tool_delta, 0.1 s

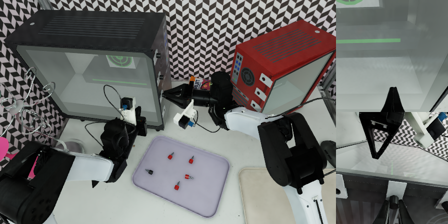R -43 529 500, -98 -1 20, -3 -98 -18, 13. L -147 574 476, 21 12 97, 98 0 -21, 0. Camera 725, -6 78 62, 100 8 0

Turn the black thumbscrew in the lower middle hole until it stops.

R500502501500501566487 L501500503500500500500
